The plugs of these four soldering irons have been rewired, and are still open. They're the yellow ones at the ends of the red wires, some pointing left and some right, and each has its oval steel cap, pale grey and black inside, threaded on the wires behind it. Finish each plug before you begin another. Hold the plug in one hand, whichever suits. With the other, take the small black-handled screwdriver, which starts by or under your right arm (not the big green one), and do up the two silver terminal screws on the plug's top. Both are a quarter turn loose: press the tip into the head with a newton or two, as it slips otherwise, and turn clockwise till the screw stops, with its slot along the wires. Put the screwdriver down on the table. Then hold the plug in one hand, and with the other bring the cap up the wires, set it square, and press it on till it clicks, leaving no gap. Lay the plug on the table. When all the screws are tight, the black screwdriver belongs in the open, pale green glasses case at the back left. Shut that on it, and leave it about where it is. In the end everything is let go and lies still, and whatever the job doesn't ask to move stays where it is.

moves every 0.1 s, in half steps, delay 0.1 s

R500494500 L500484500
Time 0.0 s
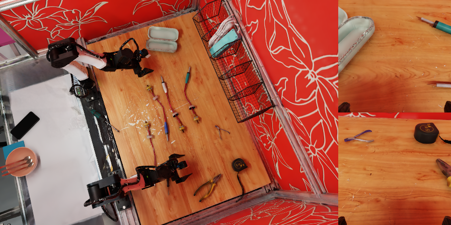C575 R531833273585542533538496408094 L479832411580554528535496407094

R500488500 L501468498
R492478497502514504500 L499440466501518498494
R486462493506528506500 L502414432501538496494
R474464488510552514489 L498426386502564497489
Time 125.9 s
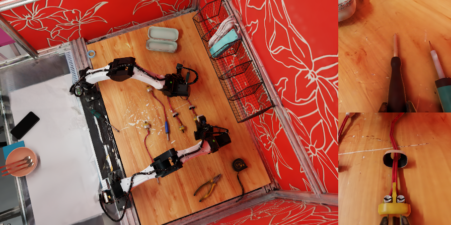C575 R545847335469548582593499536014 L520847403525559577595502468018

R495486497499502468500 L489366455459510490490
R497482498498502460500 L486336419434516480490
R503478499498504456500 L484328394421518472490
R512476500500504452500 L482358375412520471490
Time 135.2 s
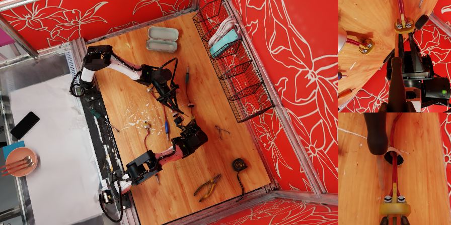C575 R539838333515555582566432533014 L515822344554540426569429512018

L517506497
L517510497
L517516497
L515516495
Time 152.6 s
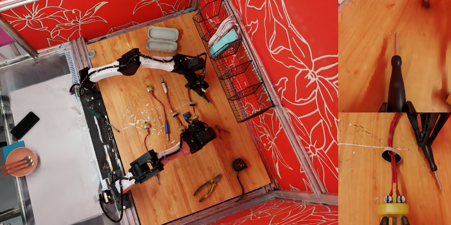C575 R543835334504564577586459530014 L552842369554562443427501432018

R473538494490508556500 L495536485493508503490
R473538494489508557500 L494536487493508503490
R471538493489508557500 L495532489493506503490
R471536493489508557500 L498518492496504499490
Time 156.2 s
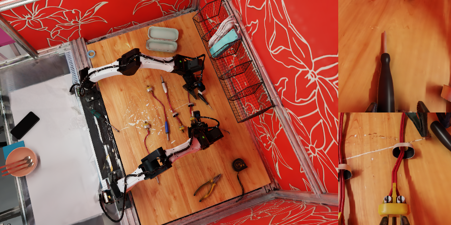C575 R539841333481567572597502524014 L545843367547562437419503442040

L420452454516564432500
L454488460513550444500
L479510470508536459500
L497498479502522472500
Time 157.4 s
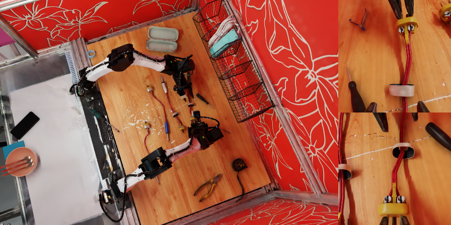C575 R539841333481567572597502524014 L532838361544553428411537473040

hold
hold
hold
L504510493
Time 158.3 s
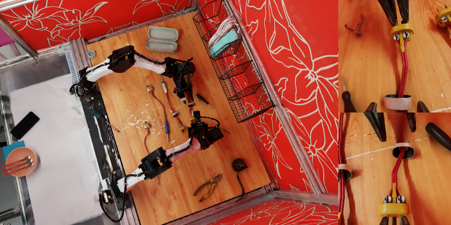C575 R539841333481567572597502524014 L532840356542552426410537475040

L525532495
L522526503
L520518506503494499500
L516514505
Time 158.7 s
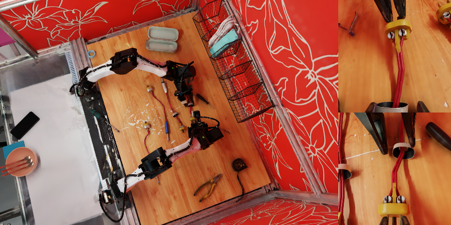C575 R539841333481567572597502524014 L533844354542552425410537475040

L516514505
L513514506
L513514506
L513514506
L511510505503496502495
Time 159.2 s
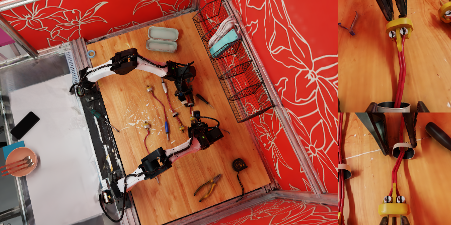C575 R539841333481567572597502524014 L534845355542552426411537475040

L508502503502496501495
L503500502502498501491
L500500500502500501494
L500500500500500500491
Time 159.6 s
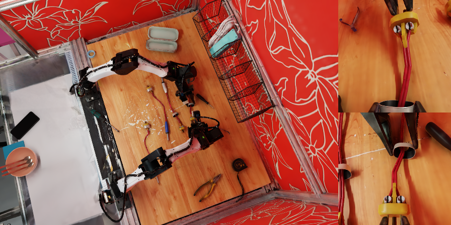C575 R539841333481567572597502524014 L535846355543552427411537474034

L498500499500500500491
L498500499500500500491
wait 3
L497500493
L496498488503498499490
L494496480504496498490
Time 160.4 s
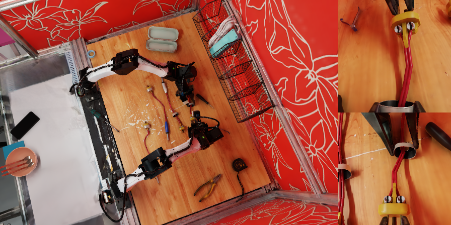C575 R539841333481567572597502524014 L536846354544553427411537474034

L494492472505494496490
L490490467508492496490
L489488466509490497490
L490486467508490498490
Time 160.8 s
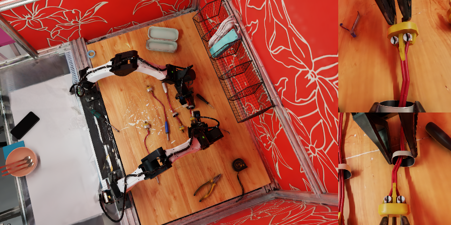C575 R539841333481567572597502524014 L535846350546552428413541473034

L495482471507492500490
L496480473506494499490
L495478475503494499490
L497476476
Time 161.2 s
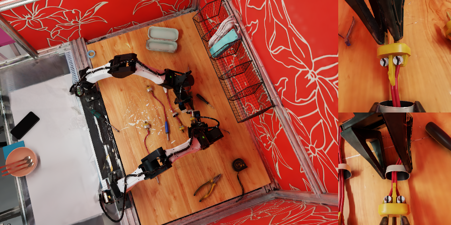C575 R539841333481567572597502524014 L535846344548554431413542472034

L499474476
L502474479
L502472479
R497496501 L501472484
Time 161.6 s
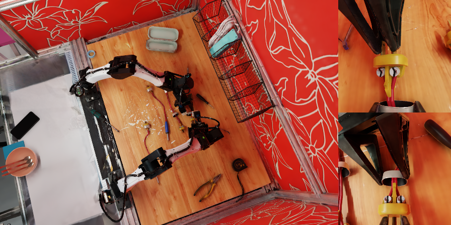C575 R540841332482568572597502523014 L535846341549555432414541471034

R496496502 L499472487
R496496502 L498472489
R495494504 L498472489
R497496505 L498472489
R498496503 L498472489
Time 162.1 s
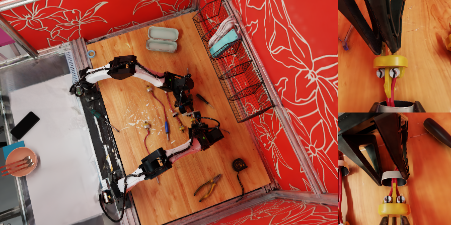C575 R540841332482568571597502523014 L535846341549555432414541470034

R496496502 L498474489
R496496502 L498476492
R498496503 L501482498
L501490503
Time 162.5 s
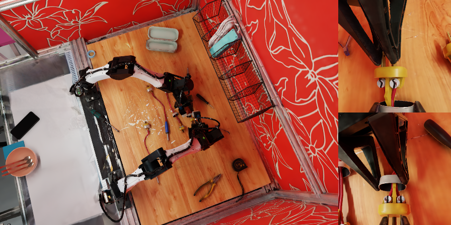C575 R540841332481567572597502523014 L534843339549555433414542471034

L501494506
L502494504
L502494504
L502496504
L502496504
L502496504
L502496501
L500496500
L501496498
L501496498
hold
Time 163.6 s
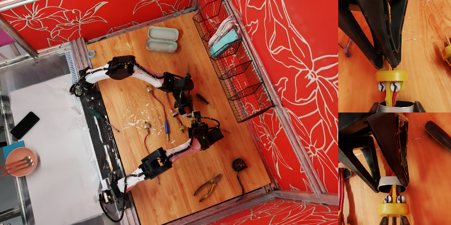C575 R540841333481567572597502523014 L534843339549555432414542471034

hold
L502496504503502499490
L503494509
L503494502
L504498498
L505500496
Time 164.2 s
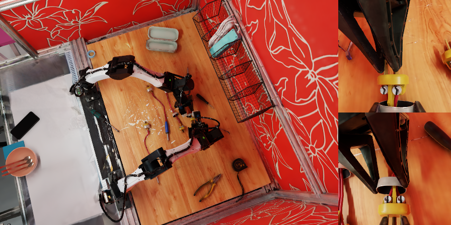C575 R540841333481567572597502523014 L534841339548555431413541472034

L507500493
L507502493
L506506492
L508506488
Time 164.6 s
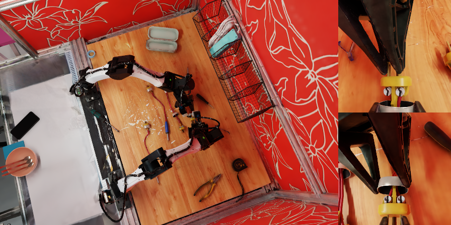C575 R540841333481566572597502523014 L535840338548555431413541472034

L508504484
L512504479502502497490
L514502476499502494490
L514500471497504493490
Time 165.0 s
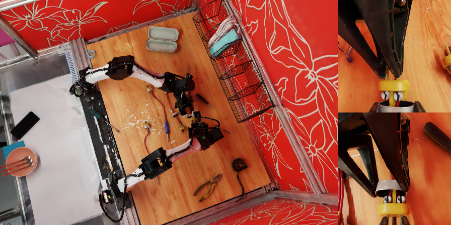C575 R540840333481566573597502523014 L535840338548556432413540472034

R499502497 L516502465496508492490
R498504496 L517500456494510491490
R498504496 L516500451492512490490
R498504496 L512498448492512490490
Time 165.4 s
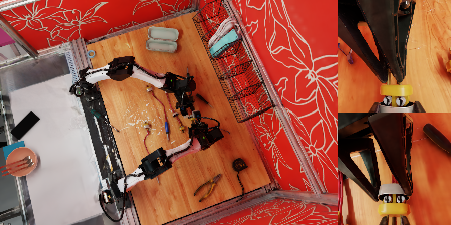C575 R540840333482566573597502523014 L536840336547555431413540472034

R497504498 L512498448491512489490
R494504501 L510496444491514489490
R493502503 L510494442489516488490
R491502503 L510492437487518487490
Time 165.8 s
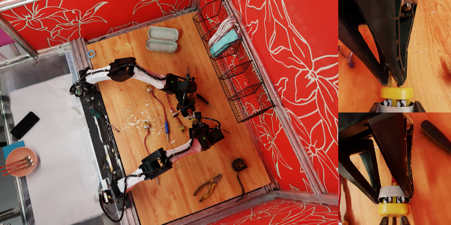C575 R541841332483567572598501522014 L537840335547555431413540472034

R489500505 L508488433487518487490
R488498507 L506486437487518487490
R488498507 L505490446490514486490
R488498507 L504488447490514486490
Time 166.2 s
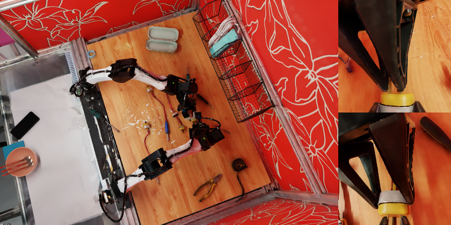C575 R541841331483568571598501522014 L538840333546554430412539473034

R488498507 L504488447490514486490
R488498507 L504488447490514486490
R488498507 L504488447490514486490
R489496509 L504486450490514486490
R488494511505496503500 L505484453491514485490
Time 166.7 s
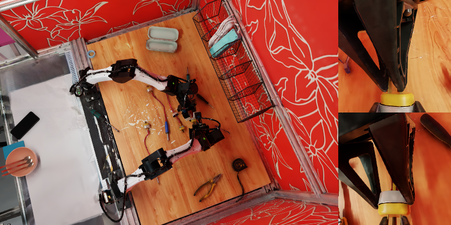C575 R541842331484569571598501521014 L538841333546554429412539473034

R490492512505496503500 L505484453491514485490
R490492512505496503500 L504482454491514485490
R490492512506496502500 L504482454491514485490
R490492512506496502500 L504482454491514485490
R490492512506496502500 L505482456491514485490
R490492512506496502500 L499488480496508488490
R490492512506496502500 L492492504502500489490
R490492512506496502500 L490496515506498492490
R490490512506496502500 L489496524507496493490
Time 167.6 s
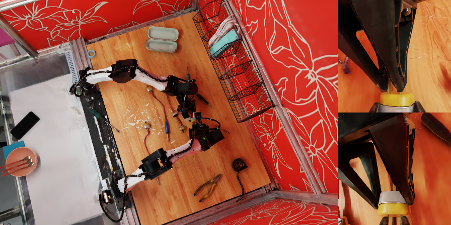C575 R541842331483569570598502522014 L537842333545554429412539473034

R498486511507498500500 L495492526509494494490
R503486507507498500500 L498492525509494494490
R505488503506500499500 L502494523508496491514
R508490503 L504496519508496491500
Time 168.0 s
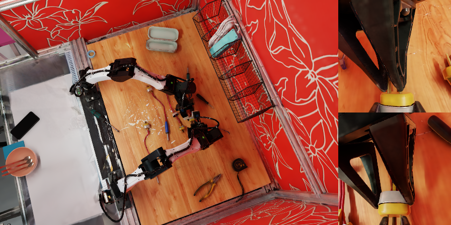C575 R539842332481568571597503523014 L535841334546554429412538472035

R507492500 L505498518507496493506
R512496493 L500506519508496496500
R514498490 L494500542508496498500
R512500489 L490488563508496498500
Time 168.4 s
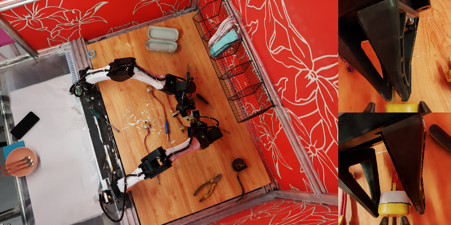C575 R538841334480566572597503525014 L536840334547553429413541473043

R518508495506496502500 L489474579507496500500
R524518499517490504500 L487468592506494502500
R532530502526482508500 L488486573507494504500
R523556501526478515500 L483508544506496506500
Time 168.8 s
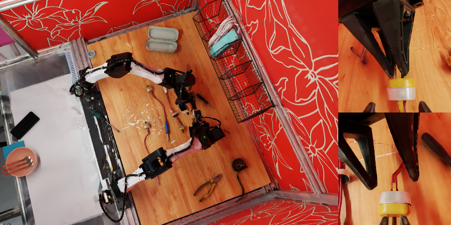C575 R543838335480561577596497527014 L536831344550551430415545472043

R507564500521478519500 L482526520506498509500
R493554500520480518500 L482532510505500511500
R484534499512486515500 L486526510504500508500
R484522499507492512500 L489524509504498508500
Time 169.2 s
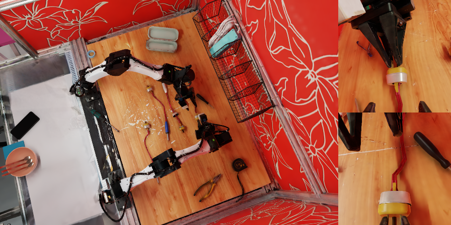C575 R547844335471551581594497535014 L535832346550552431415544472043

R482520498502496511500 L491522511504498508500
R488524497501498510500 L493516510504498505500
R488526497499498509500 L499510509
R489528495499498509500 L501506506
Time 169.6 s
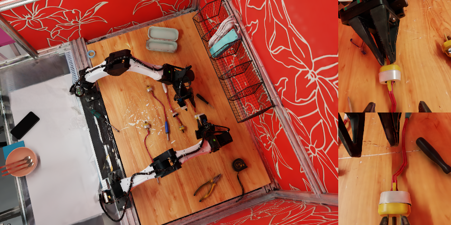C575 R547843336470549582593497536014 L533834346548554431413542473043

R489528495499498509500 L504504505
R492526494497498508500 L504502505
R495518497 L503502502
R498506499
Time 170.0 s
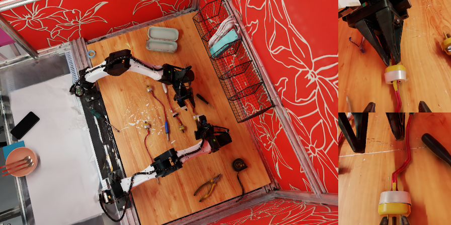C575 R545846335467548581593501537014 L533834346548555431413542473043

R502494501
R503496499
R504496501
R504496501
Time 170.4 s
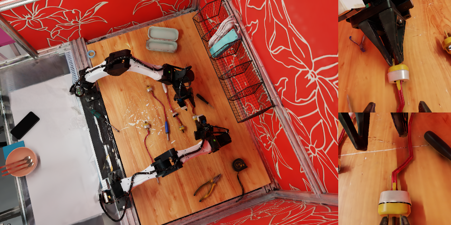C575 R545847335466548581593502537014 L534834347548555432414542473043

hold
hold
R501504498
R500504500
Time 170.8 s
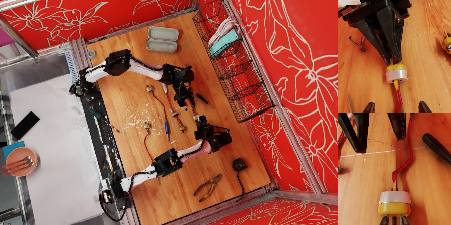C575 R545846335467548581593501537014 L534834347548555432414542473043

hold
hold
R501504498
R501504498
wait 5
R500502500500502500514 L502486504499498502500
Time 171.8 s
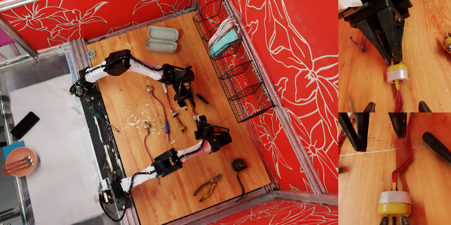C575 R545846335467549581593501537014 L534834347548555432414543473043

L503472507
R498500499500500500508 L522470539489484517500
R500494500 L542466571480470530500
R500492500 L560484602471456543500
